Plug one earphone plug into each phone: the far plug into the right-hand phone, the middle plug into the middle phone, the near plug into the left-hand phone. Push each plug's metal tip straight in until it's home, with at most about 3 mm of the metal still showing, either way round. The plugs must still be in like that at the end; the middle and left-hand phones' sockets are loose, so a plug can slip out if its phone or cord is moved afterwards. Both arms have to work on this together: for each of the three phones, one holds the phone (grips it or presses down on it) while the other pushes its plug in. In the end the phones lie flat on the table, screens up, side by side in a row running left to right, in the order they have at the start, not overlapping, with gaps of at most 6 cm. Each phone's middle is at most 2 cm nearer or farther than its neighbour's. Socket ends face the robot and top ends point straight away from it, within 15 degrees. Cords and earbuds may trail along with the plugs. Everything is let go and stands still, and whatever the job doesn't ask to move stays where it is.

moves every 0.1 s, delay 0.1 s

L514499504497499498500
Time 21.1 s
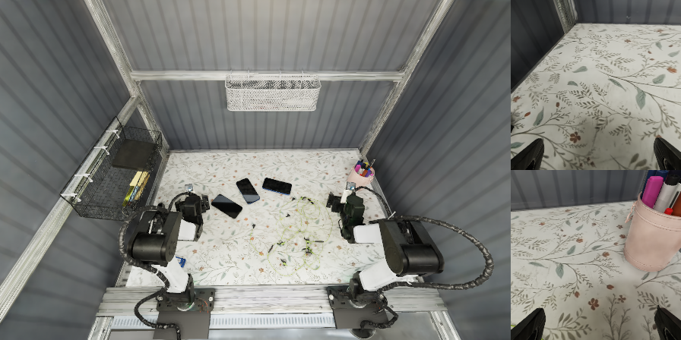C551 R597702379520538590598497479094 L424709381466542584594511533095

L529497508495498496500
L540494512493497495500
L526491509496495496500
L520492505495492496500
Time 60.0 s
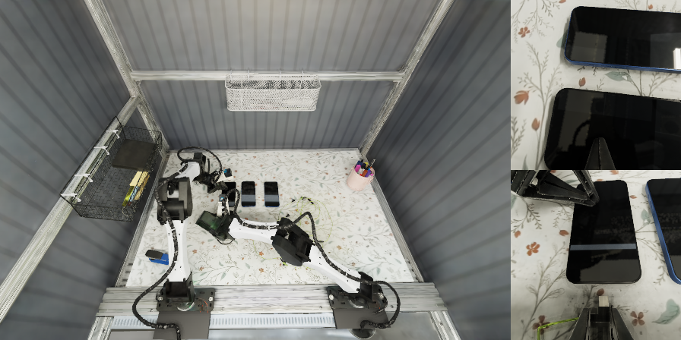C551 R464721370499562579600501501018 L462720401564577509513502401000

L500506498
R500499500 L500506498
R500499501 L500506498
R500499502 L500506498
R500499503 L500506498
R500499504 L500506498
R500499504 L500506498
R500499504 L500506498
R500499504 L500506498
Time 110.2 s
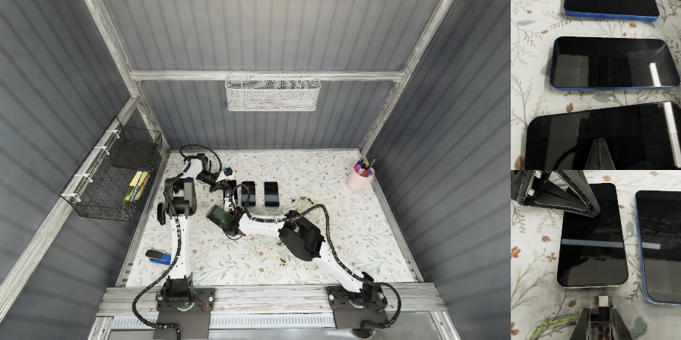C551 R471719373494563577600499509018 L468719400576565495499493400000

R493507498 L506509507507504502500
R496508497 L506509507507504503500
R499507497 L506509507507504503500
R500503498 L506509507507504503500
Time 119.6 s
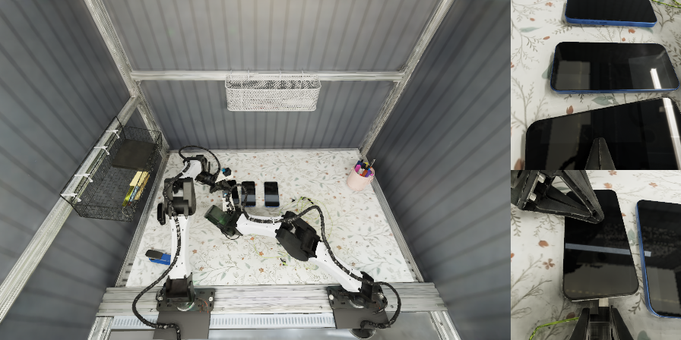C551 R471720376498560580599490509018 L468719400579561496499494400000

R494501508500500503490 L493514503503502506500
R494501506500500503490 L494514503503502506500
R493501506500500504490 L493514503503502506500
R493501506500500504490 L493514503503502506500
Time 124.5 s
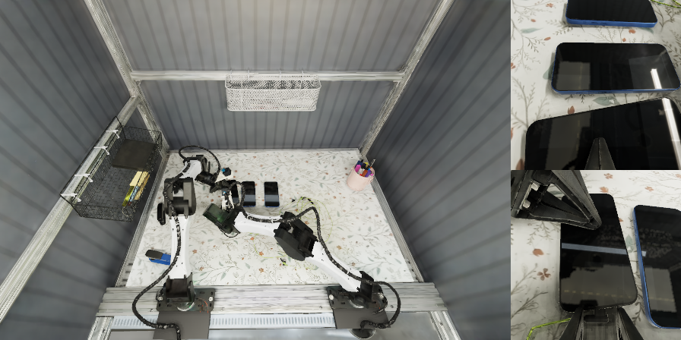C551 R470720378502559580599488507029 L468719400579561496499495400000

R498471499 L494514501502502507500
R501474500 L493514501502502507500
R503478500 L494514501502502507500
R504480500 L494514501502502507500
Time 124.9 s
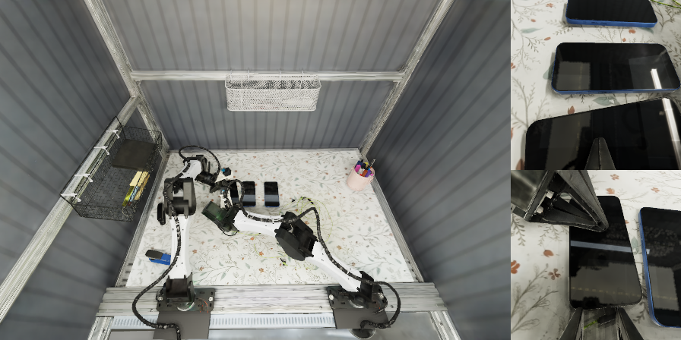C551 R469719377500562579599489509029 L468719400579561496499495400000

R504479501 L494514501502502507500
R503478501 L493514502502502507500
R502478502503502501500 L493514502502502507500
R501479502503502501500 L494514501502502507500
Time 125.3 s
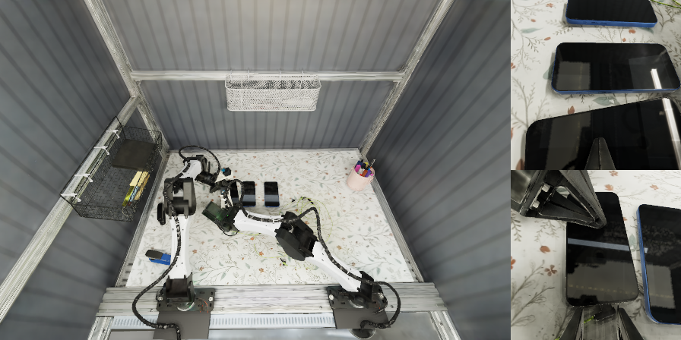C551 R470718377501563578599488509029 L468719400579561496499495400000

R501484502503501501500 L494514501502502507500
R502493501 L494514501502502507500
R503501500 L494514501502502507500
R503507500 L494514501502502507500
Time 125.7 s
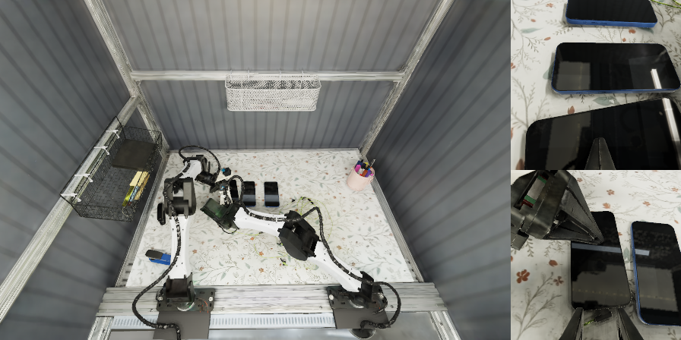C551 R469712378500560580599490508029 L468719400579561496499495400000

R502509499 L494514501502502507500
R501509499 L494514501502502507500
R501507499 L494514501502502507500
R500507499 L494514501502502507500
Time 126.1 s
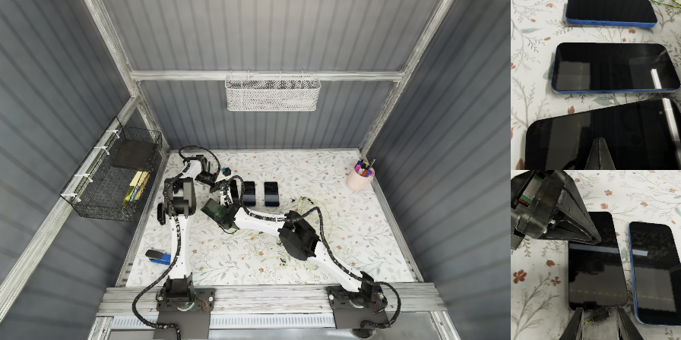C551 R470712378501560580599489508029 L468719400579561496499495400000

R499505500 L494514501502502507500
R499503500 L494514501502502507500
R499503500 L494514501502502507500
R499503500 L494514501502502507500
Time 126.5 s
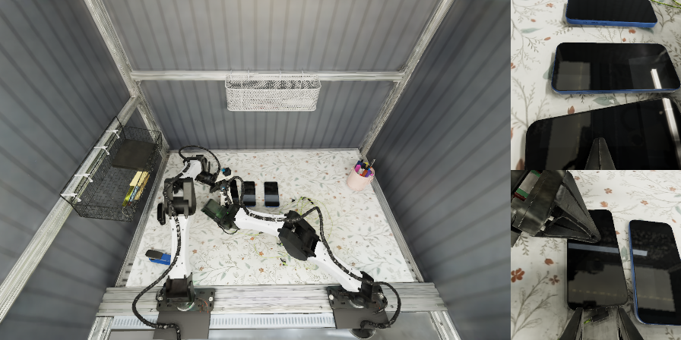C551 R470713378501560580599489508029 L468719400579561496499495400000

R500503500 L493514502502502507500
R500503500 L493514501502502507500
R500503500 L494514501502502507500
R500503500 L494514501502502507500
R500503500 L493513502502502507500
R511498491 L494514502502502507500
R521493481 L494514501502502507500
R523488479 L494514501502502507500
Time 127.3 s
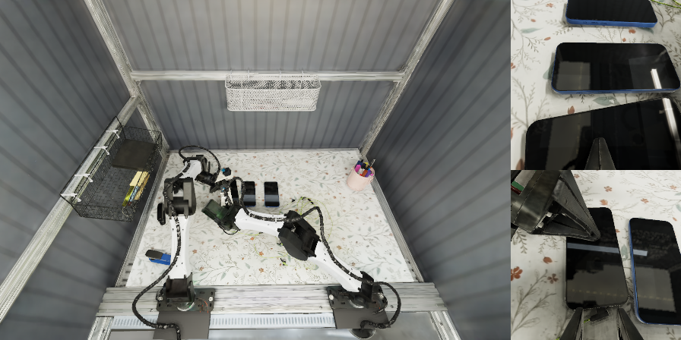C551 R472716376502561579599486508029 L468719400579561496499495400000

R522472485502499506511 L493499502502502507500
R522466492503498511511 L494484501502502507500
R532471494502497510505 L494469501502502506500
R519477499502497509500 L493469501502501504500
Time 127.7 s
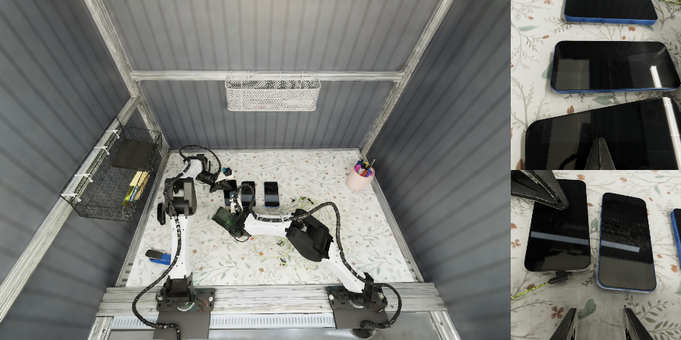C551 R483715369503563578598483510039 L468719400577564494498494400000

R519482501501496509500 L495465503503500501500
R524486501500496509500 L497462506505500499500
R535488496499495508500 L498457508507500498500
R521484500500496508500 L499459509508500497500
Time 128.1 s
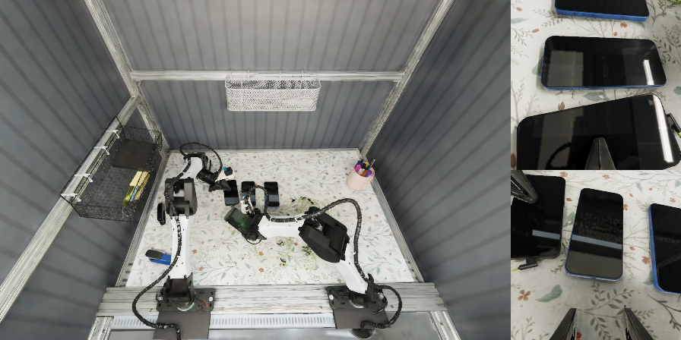C551 R494714367500563578598485513039 L467717398573568491497490401000

R517482500501495509500 L509465507508497500500
R519484499500494510500 L519467506509494502500
R533488494499493508500 L526465507511492504500
R522486499500495507500 L523455516515494502500
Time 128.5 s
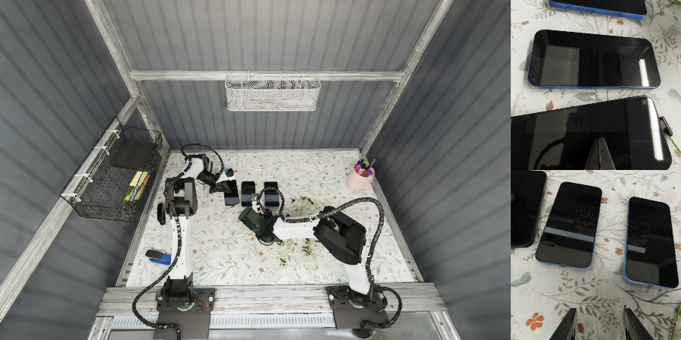C551 R505713365495564577598488516039 L469719394571570488500484401000

R519485500500495508500 L523453522517492503500
R519487497500494509500 L523457522516490503500
R532491492499493507500 L524460518514488504500
R522490497500494507500 L517457521515491502500
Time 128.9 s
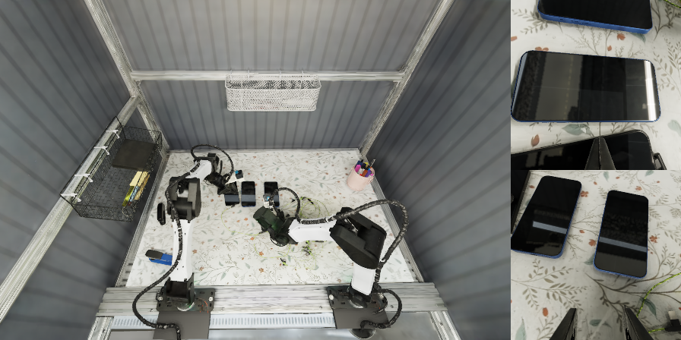C551 R516713363491565576598491519039 L477718393565575493505486401000

R519488499500494507500 L519461527516493500500
R518488498500493508500 L518466530516494499500
R525491494499493507500 L517471530514494499500
R522491496500494507500 L516472527513495498500
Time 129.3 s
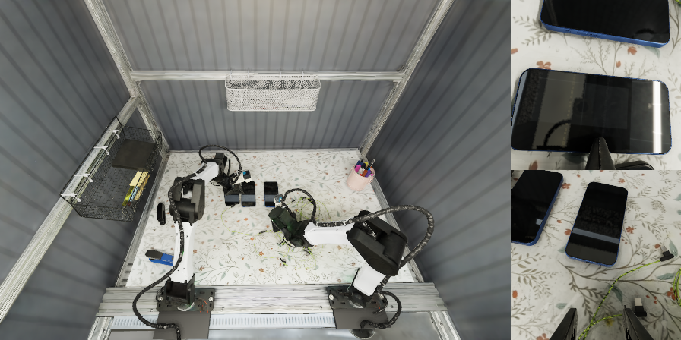C551 R526712361488565575597493522039 L483719394561579498511489401000

R511495499501493506500 L512470524512496497500
R505501501501493506500 L507469522512497495500
R503503503500494505500 L504468520511498495500
R502502504501495505500 L503468518510499495500
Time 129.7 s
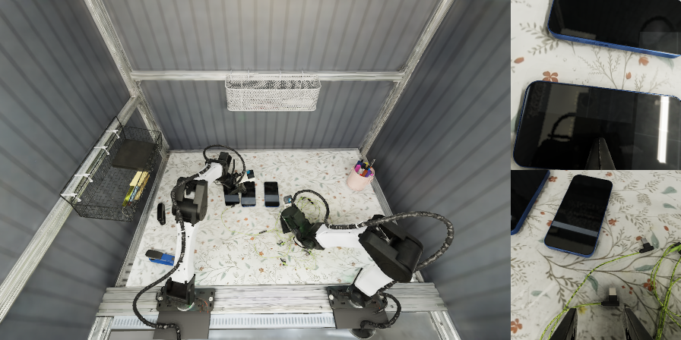C551 R534713360485566574597495525039 L486720396559581502514492401000

R499500504501496506500 L503468517510499495500
R499501502501496505500 L503468517510499495500
R500503502500496505500 L503469516510500495500
R501504502500496504500 L502470514509500496500
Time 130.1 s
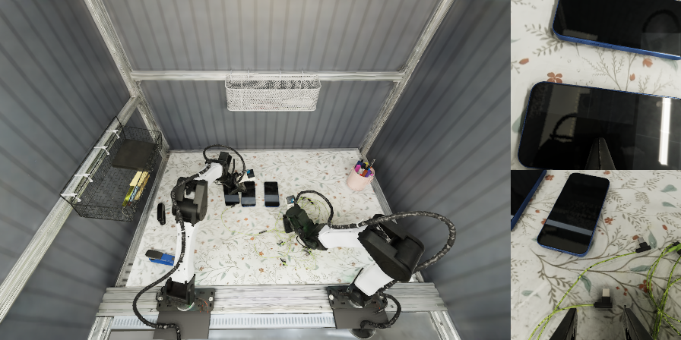C551 R536714361482565574596497526039 L487719397559580503515493401000

R501505502500497504500 L502472511507500496500
R499504501500497503500 L502479507505500497500
R497502500499497503500 L501490502502500498500
R496500500499497503500 L501501498
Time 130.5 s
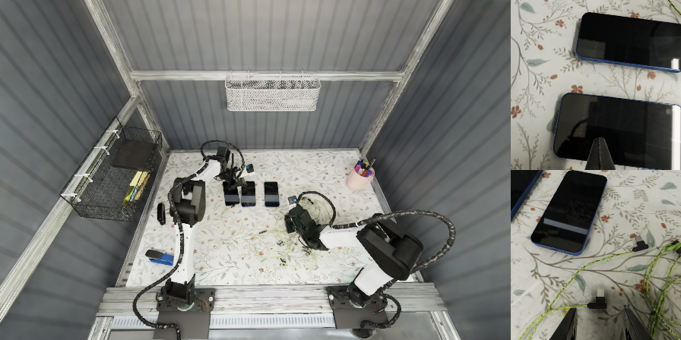C551 R537716362481565574596498527039 L487711401562578510515501401000

R497500500499498503500 L500506497
R497500500500498503500 L499506497
R497500500500498503500 L499506497
R498500500 L499506497
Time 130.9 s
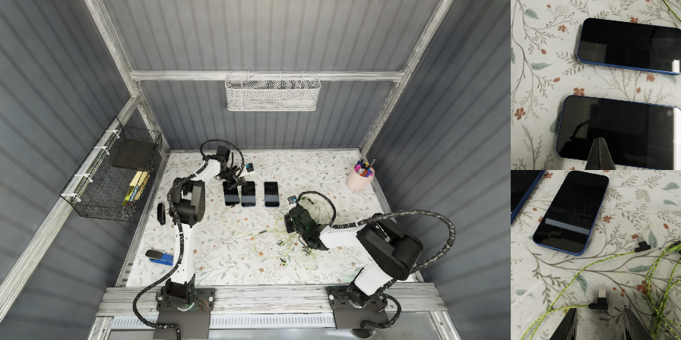C551 R537715362479565574596499528039 L487711401563577510515501401000

L499506497
L499506497
L499506497
L499506497
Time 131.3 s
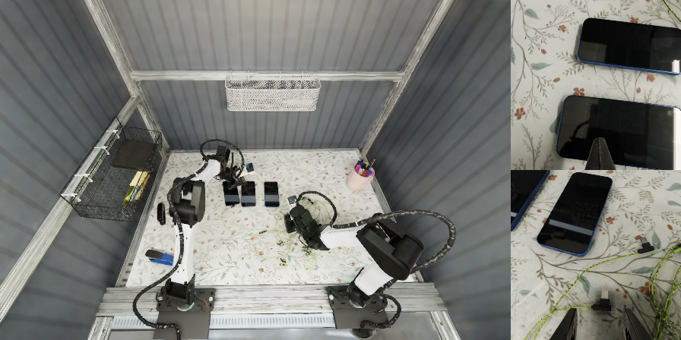C551 R536715362477564573596501529039 L487711401563577510515501401000

L500505498
L500504499
L500503499
L500503499
L500503499
L500503499
L500503499
L500503500
L500503500
L500503500
L500503500
L500502500
hold
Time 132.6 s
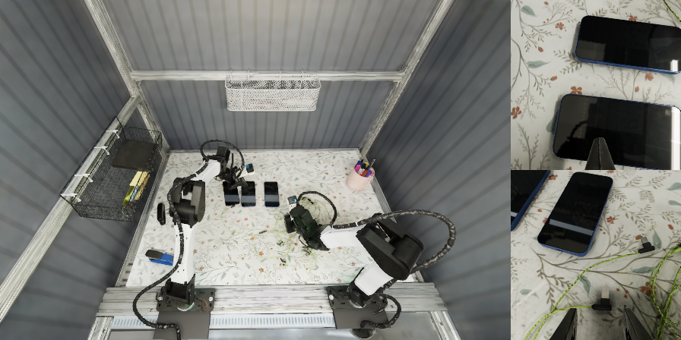C551 R536716362477564573596501530039 L487711400562578509515500401000

hold
hold
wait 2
R500503502500502500500
R500507503500504499500
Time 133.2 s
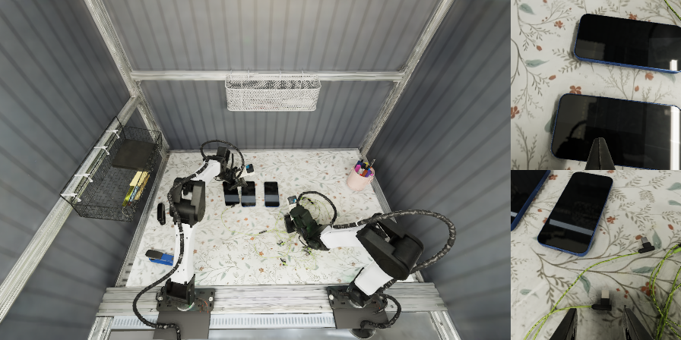C551 R536716362477564573596501530039 L487712400562578509515499401000

R500509505500506500500
R498506507500506501500
R496500508502505502500
R494497509503504503500
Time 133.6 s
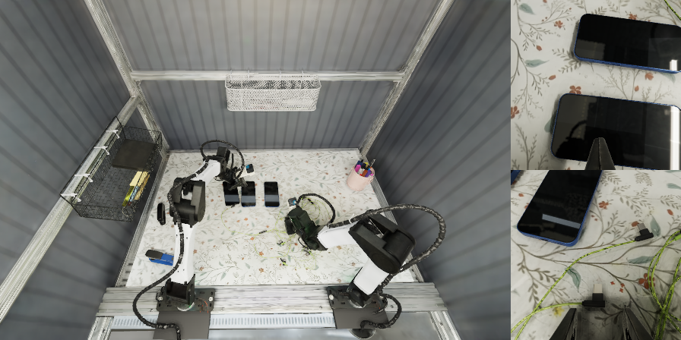C551 R538721362482567572597498526039 L487712400562578509515499401000

R493496508503503504500
R492498507503502504500
R493501505502501503500
R494500504
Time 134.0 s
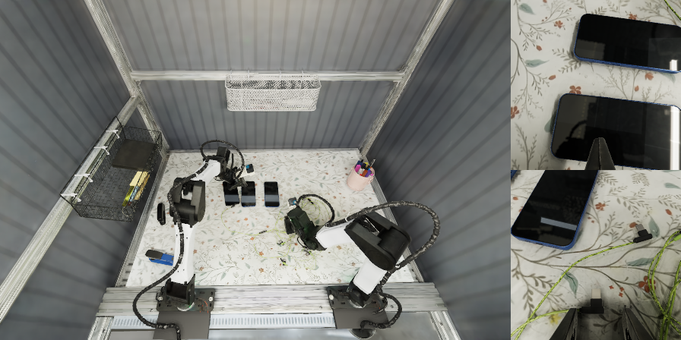C551 R538722363483566574597499524039 L487712400562578509515499401000

R495500502
R496500501
R496500500
R496500500
R497500500
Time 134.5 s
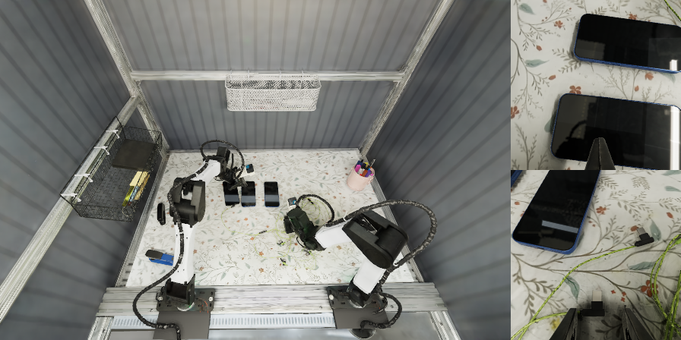C551 R537722364482564574597500523039 L487712400562578509515499401000

R497500500
R497500500
R498500499
hold
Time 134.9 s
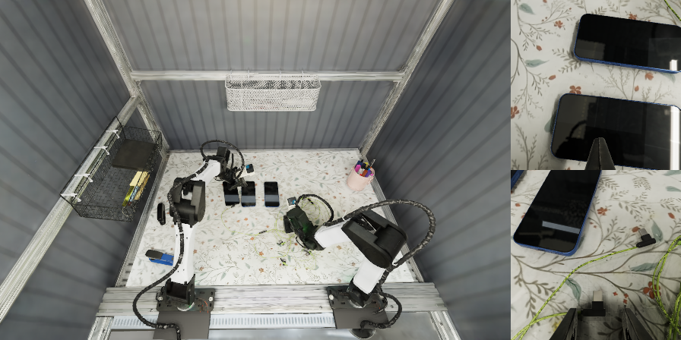C551 R537722364482564574597500523039 L487712400562578509515499401000

hold
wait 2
R498500501
R496500502
R496500502
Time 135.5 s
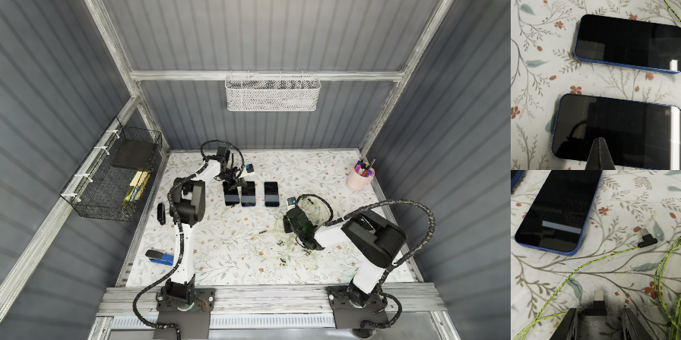C551 R536722364482565574597500523039 L487712400562578509515500401000

R497500502
R499500501
hold
hold
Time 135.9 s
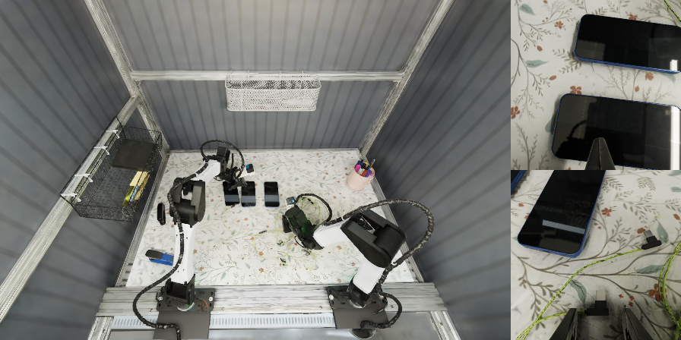C551 R535722364482565574597500523039 L487712400562578509515500401000

R500500503
R499500504
R499500504
R500500503
R501501502
hold
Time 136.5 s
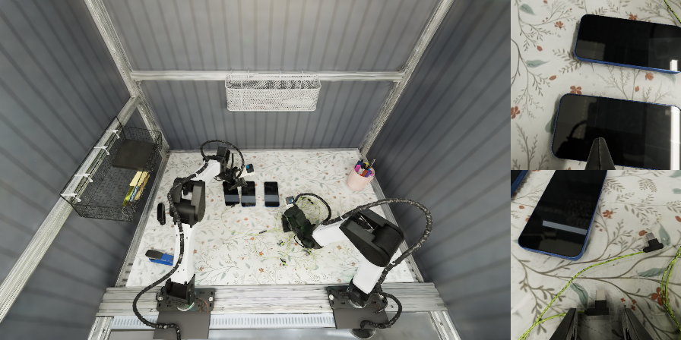C551 R535722365482565574597500523039 L487712400562578509515500401000

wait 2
R501500503
R500500504
R499501503
R500500502
hold
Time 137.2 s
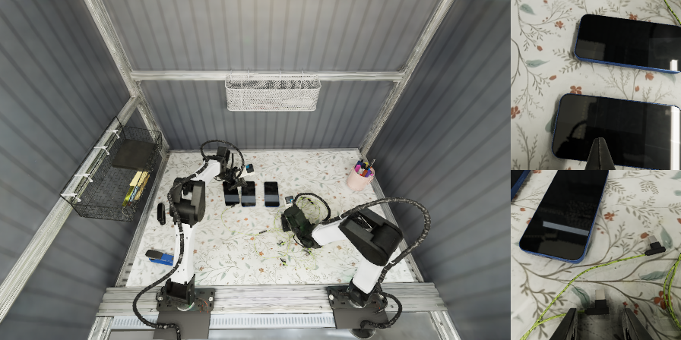C551 R534722366482564574597500523039 L487712400562578509515500401000

hold
hold
R501501501500500500460
R501501500500500500460
R501501500500500499483
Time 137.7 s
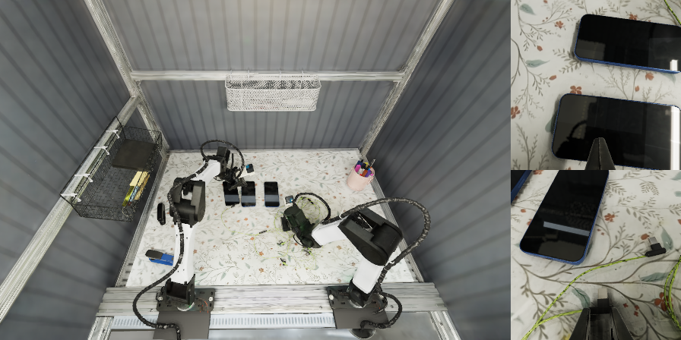C551 R534722366482564574597501523018 L487712400562578509515500401000

R501501499500500500482
R501501499500500500482
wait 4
R501501499500500500522
R500501499500500500522
R500501499500500500518
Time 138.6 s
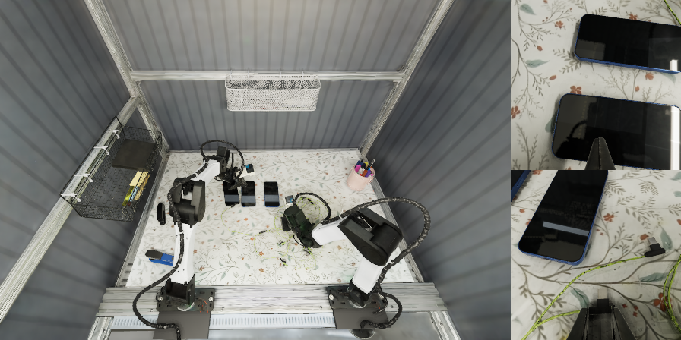C551 R534722366482564574597500523029 L487712400562578509515500401000

hold
hold
hold
R500490499
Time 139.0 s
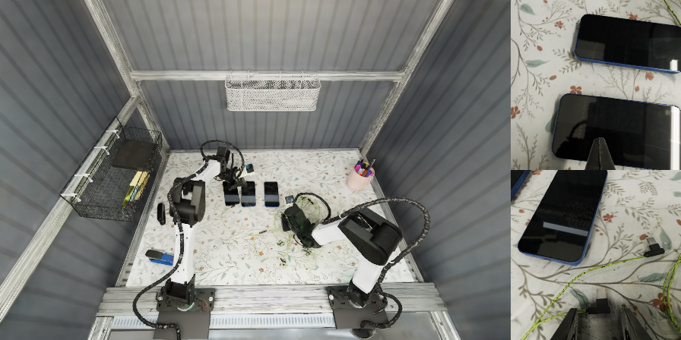C551 R534722366482564575597500523038 L487712400562578509515500401000

R499479499
R498482501499498499500
R496484506500497500500
R493488509501496501500
